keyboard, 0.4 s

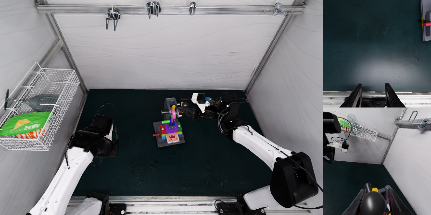R 94 555 478, -95 3 31, 29 -31 90, 36. L -219 697 333, 0 94 34, 100 0 2, 40. Camera 877, 1 77 64, 100 -1 0

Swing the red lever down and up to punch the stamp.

R> a6 r6 w30 k14 j5 x1
